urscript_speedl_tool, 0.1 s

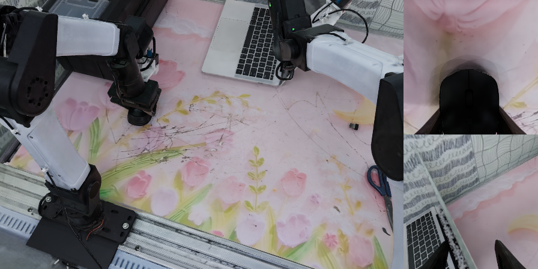R 255 551 605, 58 45 68, 66 22 -71, 58. L -172 679 497, 4 100 6, 95 -2 -32, 57. Camera 699, -3 85 52, 100 3 0

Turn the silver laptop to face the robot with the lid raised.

speedl(in_tool([0.014, -0.011, 0.009, 0.04, 0.02, 0.09]), a=5) # right
rq_move(58) # right
speedl(in_tool([0.000, 0.000, 0.000, 0.00, 0.00, 0.00]), a=5) # left
rq_move(132) # left
